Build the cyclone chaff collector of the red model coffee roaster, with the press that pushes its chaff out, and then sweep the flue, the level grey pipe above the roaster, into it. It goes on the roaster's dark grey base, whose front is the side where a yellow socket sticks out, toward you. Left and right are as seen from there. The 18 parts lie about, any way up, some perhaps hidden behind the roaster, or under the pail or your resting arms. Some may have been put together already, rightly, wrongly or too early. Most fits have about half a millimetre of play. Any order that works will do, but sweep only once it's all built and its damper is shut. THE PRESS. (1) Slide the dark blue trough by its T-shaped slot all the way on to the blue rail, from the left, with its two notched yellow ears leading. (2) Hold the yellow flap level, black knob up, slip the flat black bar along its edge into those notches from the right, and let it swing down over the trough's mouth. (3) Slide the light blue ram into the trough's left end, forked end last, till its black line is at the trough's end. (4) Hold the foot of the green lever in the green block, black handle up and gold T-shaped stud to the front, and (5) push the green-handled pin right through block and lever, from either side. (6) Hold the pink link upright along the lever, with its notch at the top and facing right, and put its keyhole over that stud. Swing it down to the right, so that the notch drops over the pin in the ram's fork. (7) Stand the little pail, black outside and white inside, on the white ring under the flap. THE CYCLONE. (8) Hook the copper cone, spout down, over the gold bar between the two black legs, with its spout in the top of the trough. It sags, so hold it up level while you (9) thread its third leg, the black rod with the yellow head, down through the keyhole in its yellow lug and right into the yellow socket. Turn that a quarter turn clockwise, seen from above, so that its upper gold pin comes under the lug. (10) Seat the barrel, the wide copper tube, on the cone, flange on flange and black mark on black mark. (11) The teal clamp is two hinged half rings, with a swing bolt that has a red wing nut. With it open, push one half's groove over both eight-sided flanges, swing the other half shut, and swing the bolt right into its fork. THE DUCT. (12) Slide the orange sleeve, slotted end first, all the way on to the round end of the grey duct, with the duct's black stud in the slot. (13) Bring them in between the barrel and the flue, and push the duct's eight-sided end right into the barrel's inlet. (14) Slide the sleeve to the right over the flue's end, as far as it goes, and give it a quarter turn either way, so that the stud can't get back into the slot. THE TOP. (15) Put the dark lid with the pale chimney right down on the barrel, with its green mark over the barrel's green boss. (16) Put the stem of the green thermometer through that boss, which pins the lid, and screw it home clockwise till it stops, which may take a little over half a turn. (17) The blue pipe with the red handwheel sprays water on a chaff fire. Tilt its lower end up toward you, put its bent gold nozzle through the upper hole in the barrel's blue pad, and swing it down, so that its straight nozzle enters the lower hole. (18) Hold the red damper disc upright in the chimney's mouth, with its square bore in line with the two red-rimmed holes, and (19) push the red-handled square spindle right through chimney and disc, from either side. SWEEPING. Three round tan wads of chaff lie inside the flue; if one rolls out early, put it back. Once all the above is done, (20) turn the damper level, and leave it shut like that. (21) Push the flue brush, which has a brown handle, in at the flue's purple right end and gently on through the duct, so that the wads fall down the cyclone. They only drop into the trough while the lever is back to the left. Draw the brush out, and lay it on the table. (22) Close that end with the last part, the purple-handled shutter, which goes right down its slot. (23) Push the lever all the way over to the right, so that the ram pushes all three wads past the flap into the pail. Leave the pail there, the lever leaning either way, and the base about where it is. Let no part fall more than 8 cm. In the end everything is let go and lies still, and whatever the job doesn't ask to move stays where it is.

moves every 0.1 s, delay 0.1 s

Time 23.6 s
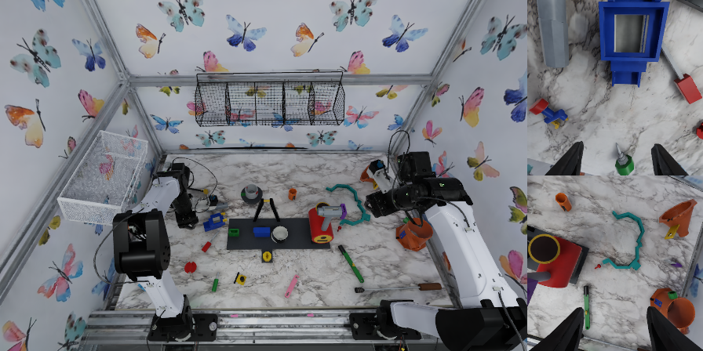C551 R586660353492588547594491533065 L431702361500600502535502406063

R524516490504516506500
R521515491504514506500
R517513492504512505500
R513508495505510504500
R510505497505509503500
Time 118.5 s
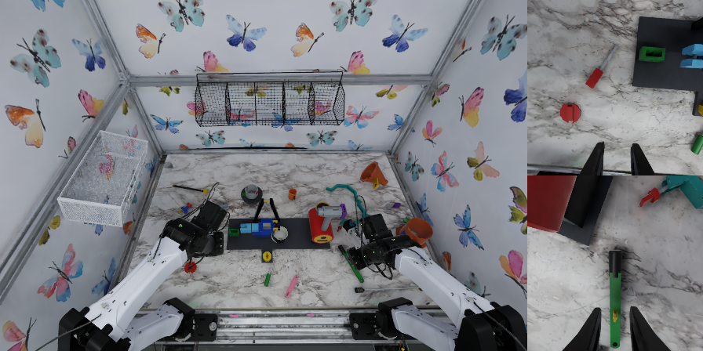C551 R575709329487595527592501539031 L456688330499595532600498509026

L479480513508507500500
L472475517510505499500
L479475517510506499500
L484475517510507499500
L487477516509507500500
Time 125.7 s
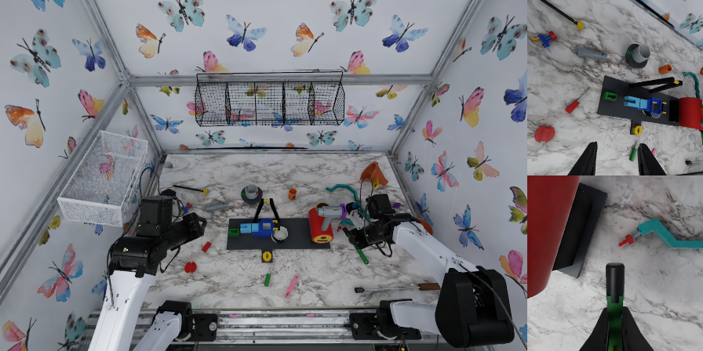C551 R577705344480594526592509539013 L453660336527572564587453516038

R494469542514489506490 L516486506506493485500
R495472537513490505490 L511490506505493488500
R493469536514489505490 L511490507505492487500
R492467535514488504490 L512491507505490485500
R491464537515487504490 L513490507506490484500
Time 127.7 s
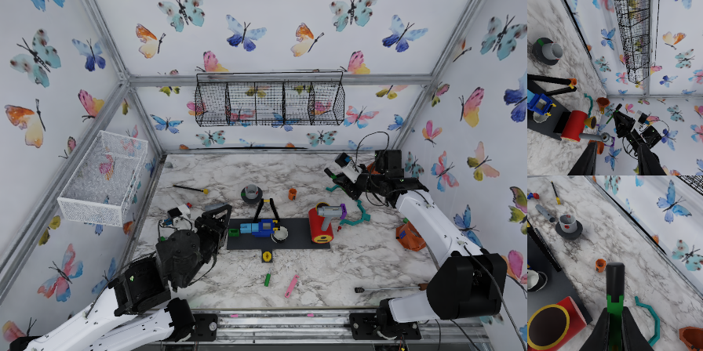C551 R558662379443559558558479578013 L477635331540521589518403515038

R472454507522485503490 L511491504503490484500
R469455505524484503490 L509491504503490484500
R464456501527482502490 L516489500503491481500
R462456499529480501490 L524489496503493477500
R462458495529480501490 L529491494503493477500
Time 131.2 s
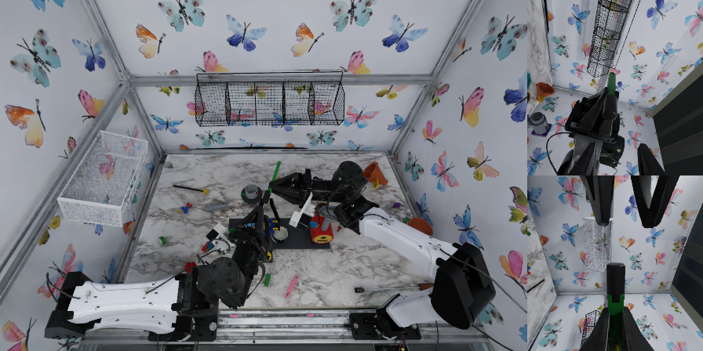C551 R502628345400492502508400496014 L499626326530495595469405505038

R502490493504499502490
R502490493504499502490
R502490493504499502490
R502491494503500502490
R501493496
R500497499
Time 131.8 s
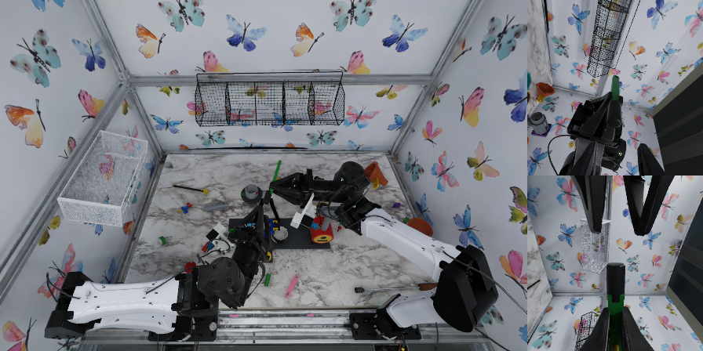C551 R503626343401490501510401492014 L499626326530495595469405505038

hold
R500501502
R500501502
R500501502
R500501502
R500501502
R500501502
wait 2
L502499504
L505497508501500499500
L507497510
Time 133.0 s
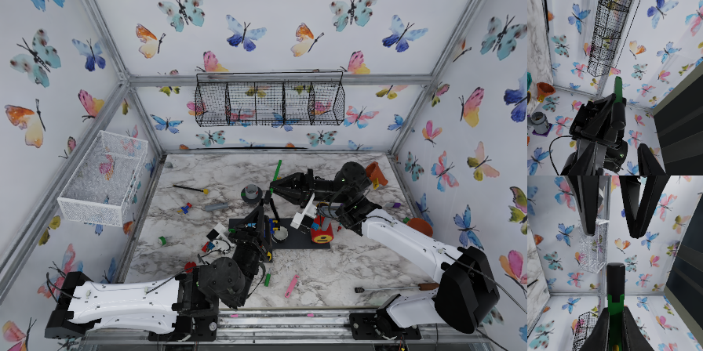C551 R503626343401490502510401492014 L499627326531496595470405505038

L506494512501499498500
L504491512501499497500
L503489512501499496500
L502487512501499495500
L501486511501500494500
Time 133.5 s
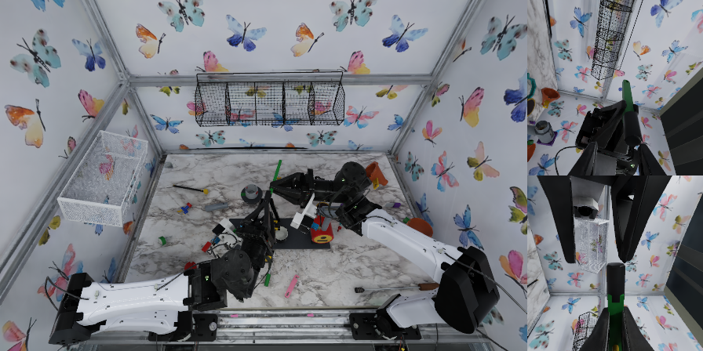C551 R503626343401490502510401492014 L502630331529497596474403505038

L501486509501500494500
R499501498 L501486509501500494500
R499501496500497500490 L502486509501500494500
R498501494500496500490 L502486509501500494500
R497502492500495500490 L501487509501500494500
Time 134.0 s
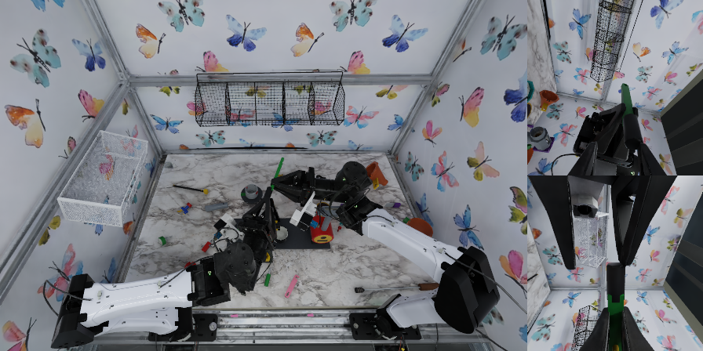C551 R504625346401489506510401492014 L502629334529497596475403505038

R496502491500495499490 L500487508501500494500
R496501489501494499490 L500487507501500494500
R496501488501494499490 L500487505501500494500
R496501487501494499490 L500487504501500494500
R496501487501493499490 L500487504501500494500
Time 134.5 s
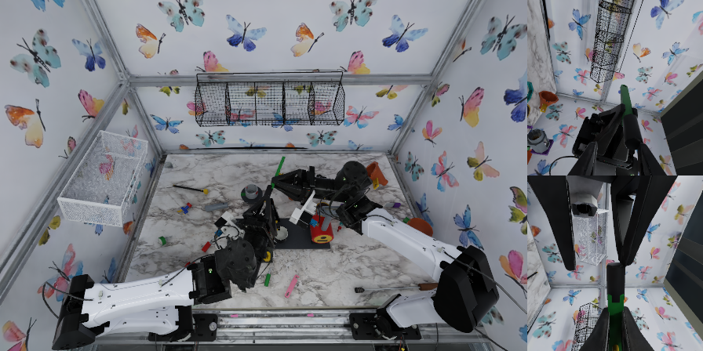C551 R504625347401489508511401492014 L502629335529497596474403505038

R496501487501493499490 L500487504501500494500
R496501487501493499490 L500487504501500494500
R496501487501493499490 L500487504501500494500
R496501487501493499490 L500487504501500494500
R496501487501493499490 L498487499501499494500
R496501487501493499490 L496488495501499494500
R496501487501493499490 L495488494501498494500
R496501488501494499490 L493488492501498494500
R497501490501495499490 L492488492501498494500
R498501493501497500490 L492489492501499495500
L493491494501499496500
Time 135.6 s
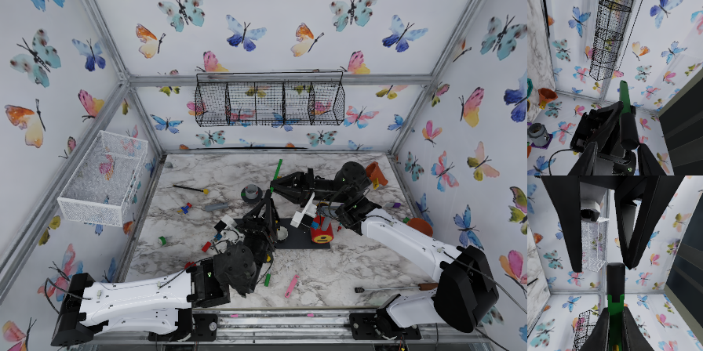C551 R503626342401490499510401492014 L502628332529497596473404505038

R504499511499506501490 L492493493501498496500
R504499515499508501490 L493494491501499497500
R504499515499508501490 L492495492501499497500
R504499514499507501490 L492495496500498497500
R503499510500505501490 L492495499500497496500
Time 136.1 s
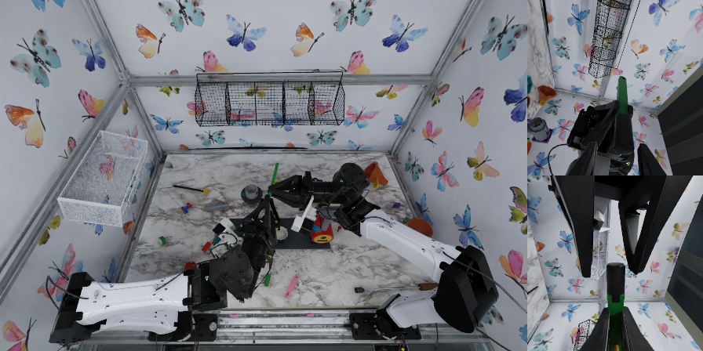C551 R502626341401490497510401492014 L502627330530496595472404505038

R501499505 L494496499500498497500
R500499502 L494496499500498497500
L495496499500498497500
L495496500500499497500
L496497500
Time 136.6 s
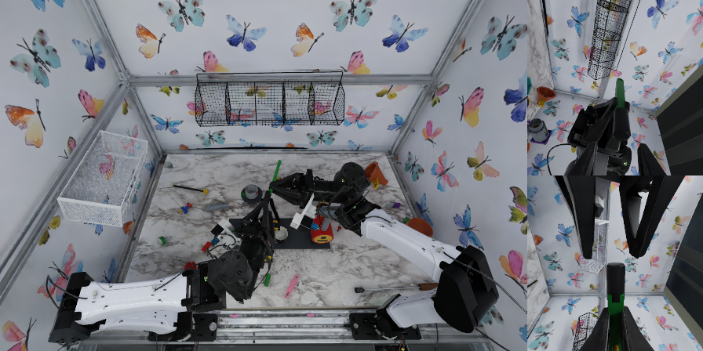C551 R503626343401489501511401492014 L501627330529496596471404504038

L498498500
hold
hold
hold
hold
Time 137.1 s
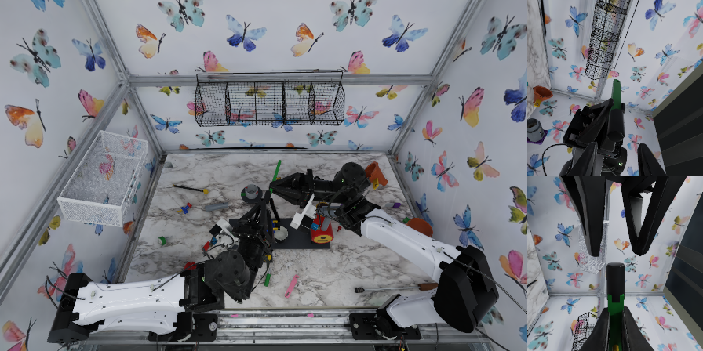C551 R503626343401489501511401492014 L500626329528495596469405504038

hold
L503502503500502502500
L505503506500504503500
L506502508500504503500
L506501510500502502500
L506500510
L507499510
L505497507
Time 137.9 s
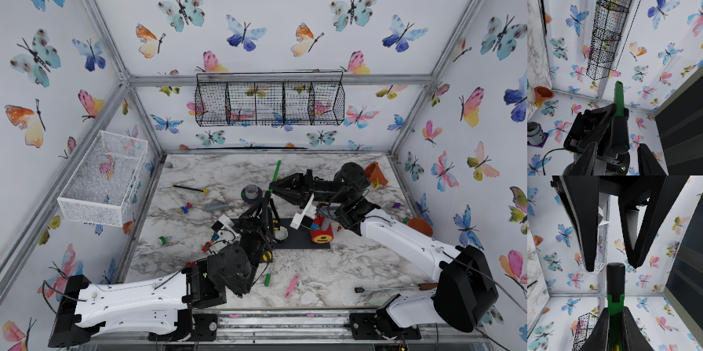C551 R503626343401489501511401492014 L501628333529496596471404505038

L505495507
L505494507
L505494507
L504492507501500500500
L504491507
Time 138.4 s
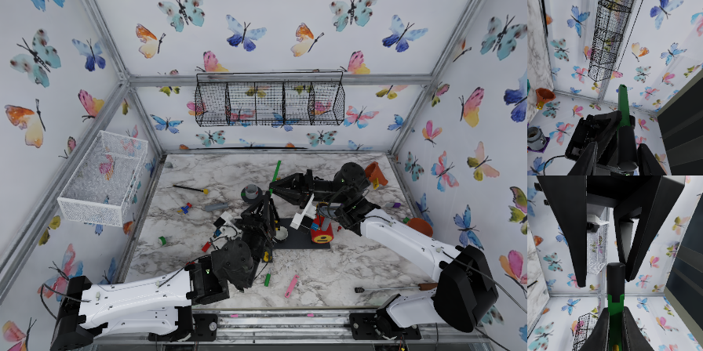C551 R503626343401489501511401492014 L502629335530496595472404505038

L503491506
L502490504
L502489502
L502489501
L502489501
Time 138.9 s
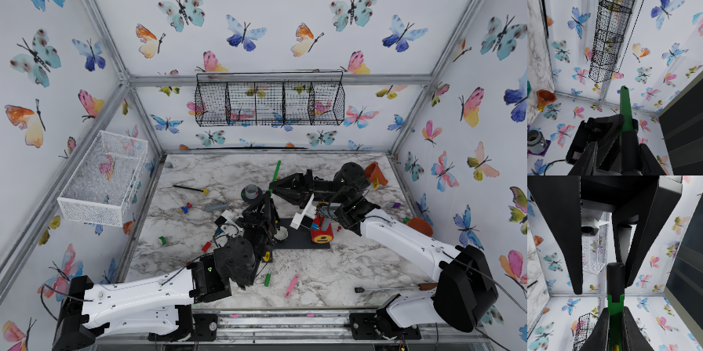C551 R503626343401489501511401492014 L502629336529497596472404505038

L502489501
L501490501
L500494501
L500498501
hold
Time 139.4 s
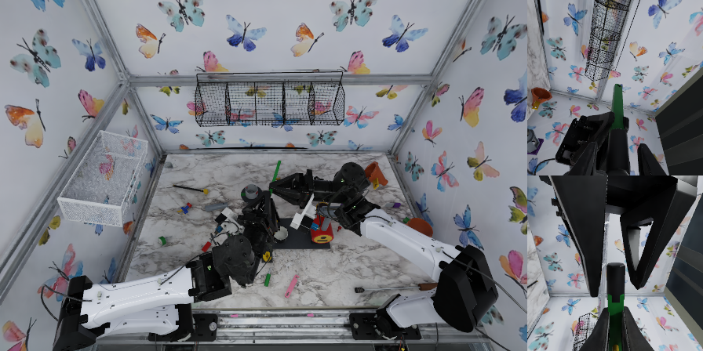C551 R503626343401489501511401492014 L502626337530495595471405504038

hold
L500500500500500500469
L500500500500500500469
L500500500500500500484
L500500500500500500492
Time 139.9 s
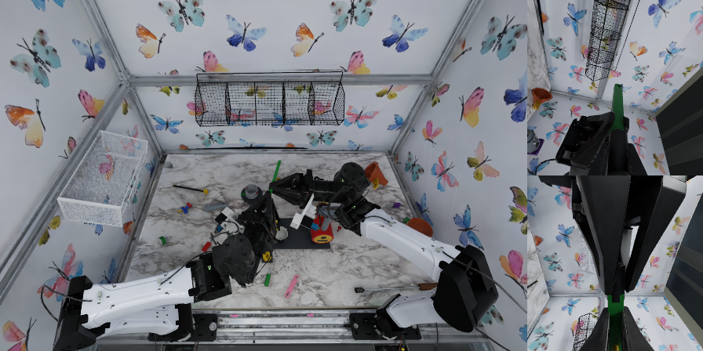C551 R503626343401489501511401492014 L503626337530495595471404504016

L500500500500500500492
L500500500500500500492
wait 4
R500499500500500500514
R500499500500500500511
R500499500500500500509
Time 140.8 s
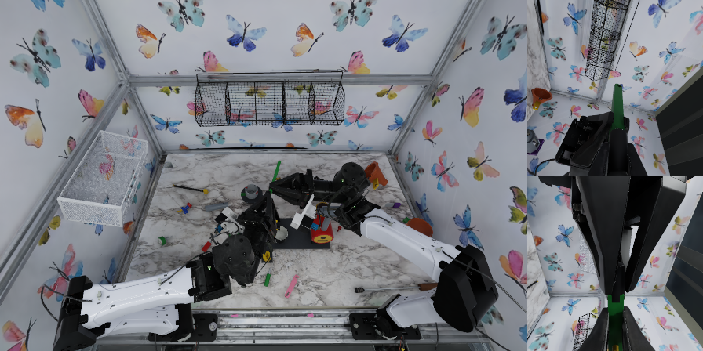C551 R503626343401489501511401492020 L503626337530495595471404504016

hold
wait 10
R513500496501498500506
R526500493503496500506
R535501497502499501500
R536501497502501501500
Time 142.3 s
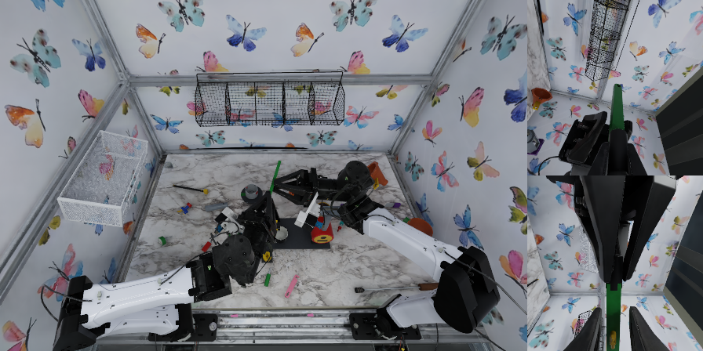C551 R509626344401489501510401491030 L503626337530495595471404504016

R522504499497507503500 L495509497498500508490
R510507501493512505500 L490519494497500516490
R503514500488516507500 L486525492496500522490
R501518501484519508500 L483528491495500525490
R501520499482521509500 L478531489495500529490
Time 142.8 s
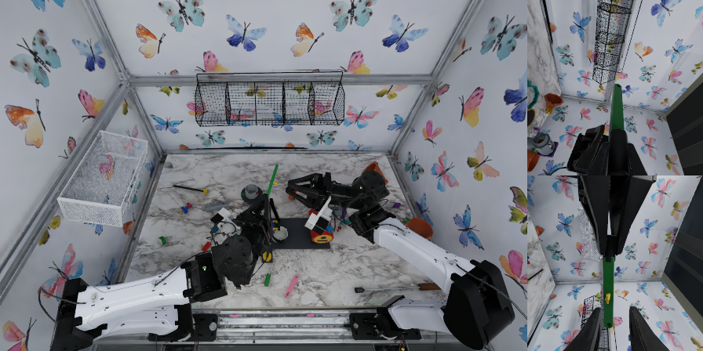C551 R514629344402487513513401497030 L500629336530500595482402506016

R503520499481523509500 L475534486495501532490
R505521499481523509500 L471532484494502533490
R506522500480524510500 L467531484494502533490
R507524501480525510500 L466531484493502534490
R508525500480525510500 L465529483493503534490
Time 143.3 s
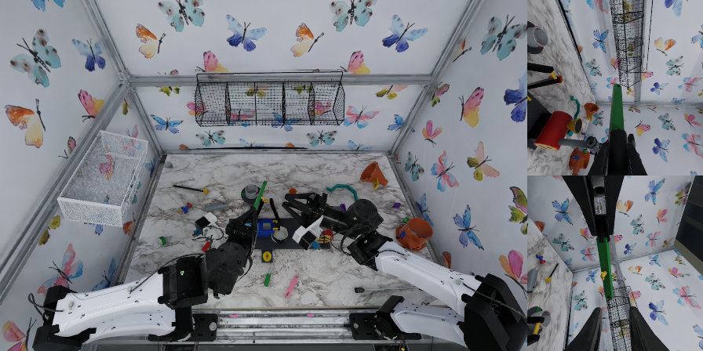C551 R512639340408487537520404517030 L491638331531517594515402512016

R510525499480525510500 L465529483491504533490
R511524499480526511500 L465529484490505532490
R511525497480526511500 L467529485488506530490
R512527497479526511500 L469529486486507527490
R513529496479527510500 L473528487485508524490
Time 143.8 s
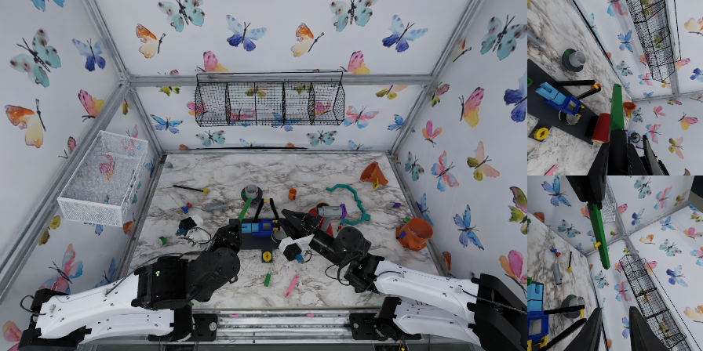C551 R510652335422496563534413536030 L480645325529539588550416521016

R513532496479527509500 L475526488484508521490
R512538495479526507500 L479526490483509520490
R512544495478525504500 L481525491483511519490
R513545494479524502500 L484525494482512518490
R512543493480524501500 L487525496482513518490
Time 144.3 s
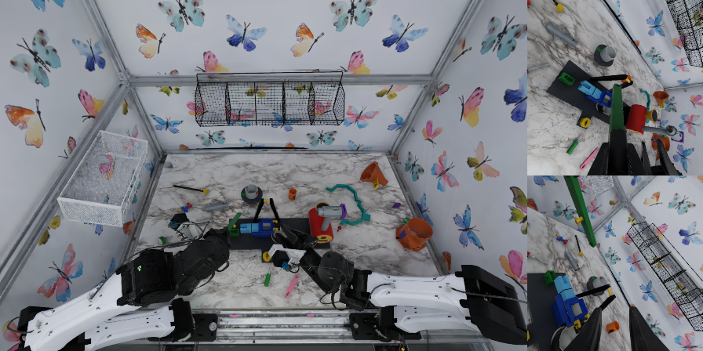C551 R510662330438508578548425545030 L473650323526558577565430531016

R511538492482523501500 L489525499481514517490
R510535490483523501500 L490525501480515516490
R512534489483522501500 L490525504479516514490
R513534488483521501500 L492524506479516512490
R513532489483521502500 L494525509478517510490
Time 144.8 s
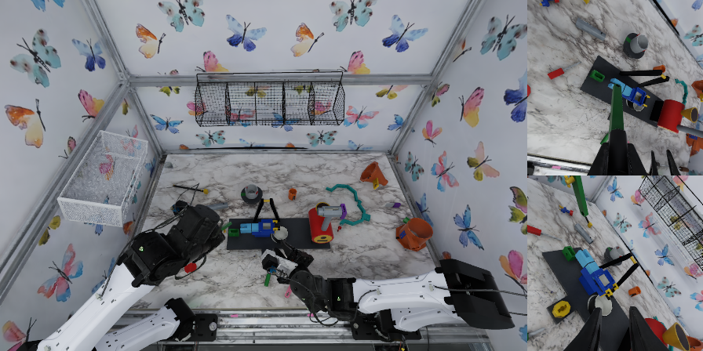C551 R510677324459530586559436550030 L465658329519580557579453540016

R513531489483521503500 L496525511477517508490
R513529488483521504500 L498525515475516505490
R514528487483521504500 L499524517474515503490
R513527487483521505500 L499523520476514500490
R511526487483521506500 L499521523477512498490
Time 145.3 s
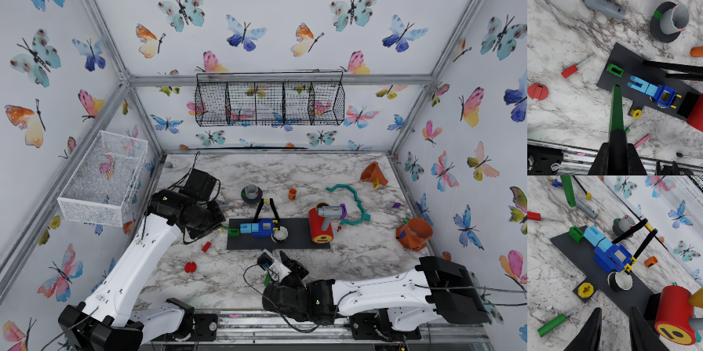C551 R510686320476548585573452548030 L463668340518595526586472542016

R511522489487516505500 L500516513483509498490
R508521488487515505500 L501515514484508496490
R506521487487515506500 L500515515484507495490
R502519488488513505500 L498513516485505495490
R501522487487515506500 L499515512487504496490
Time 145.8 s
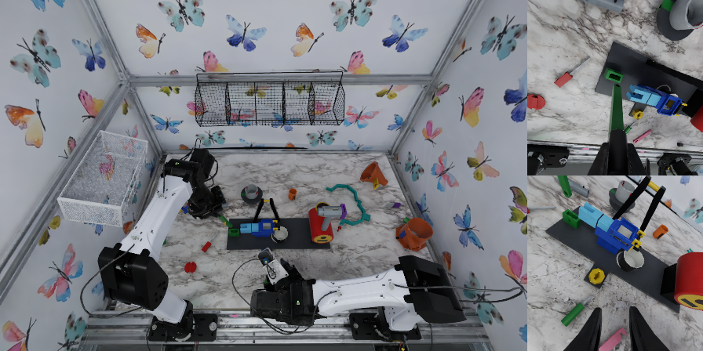C551 R509691317486559579585466540030 L463673352524597509588474540016

R501524486485517506500 L500512503489504497490
R498527485483519507500 L501505497492503498490
R498528485482520508500 L500503493493501499490
R499528486482520507500 L499503490494500500490
R500526488484518506500 L499503490494500500490
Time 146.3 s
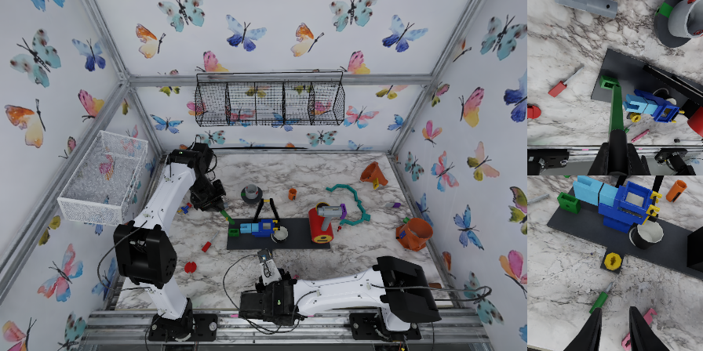C551 R505698312493573568595484527030 L463676357528596503588473538016

R502523491487516504500 L499503490494500500490
R505520493489514503500 L499503490495500501490
R505517494491511501500 L499503492495500501490
R505516496492510500500 L499503494497500501490
R505515497493509500500 L499503496
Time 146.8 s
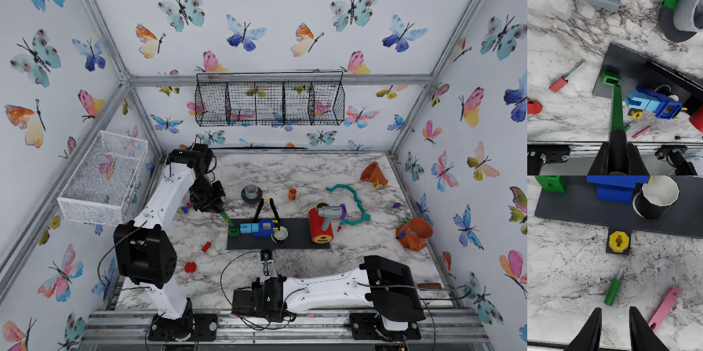C551 R502704309496582557599497511030 L463676356528596499588474539016

R505515497494508499500 L500502498
R506514497495507498500
R506512498496505498500
R507510498497504497500
R508508500498503497500
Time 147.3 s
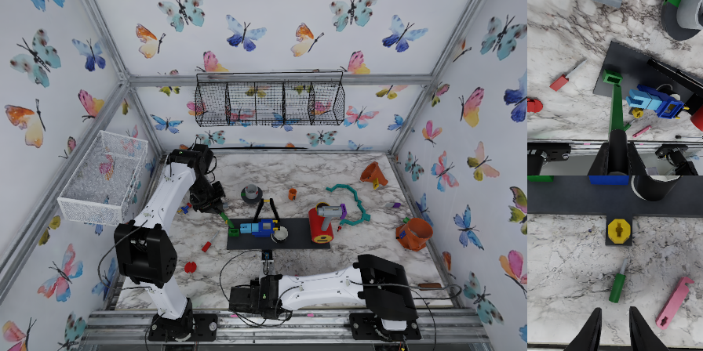C551 R501708308497586551600501503030 L463676355528596498588475539016

R508507500499502496500
R508507501500501496500
R508506501500501495500
R508505501501501496500
R507504501501501497500
